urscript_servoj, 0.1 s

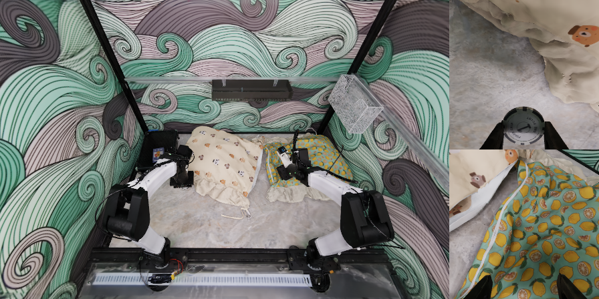R joints 9 87 49 -11 2 -19, 390 -246 106, 67 7 -74, 37 -89 25, 65. L joints -14 89 63 -55 -4 -18, 296 244 93, 18 3 -98, 8 -100 -2, 39. Camera -153 45 866, 66 1 -75, 1 -100 -1
servoj([0.1628, 1.5106, 0.8558, -0.1976, 0.0341, -0.3372]) # right
rq_move(75) # right
servoj([-0.2477, 1.5543, 1.0981, -0.9527, -0.0721, -0.3108]) # left
rq_move(149) # left

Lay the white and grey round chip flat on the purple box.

servoj([0.1897, 1.5525, 0.9284, -0.3075, -0.0069, -0.3918]) # right
rq_move(107) # right
servoj([-0.1525, 1.6311, 1.2258, -0.9883, -0.0263, -0.1451]) # left
rq_move(177) # left
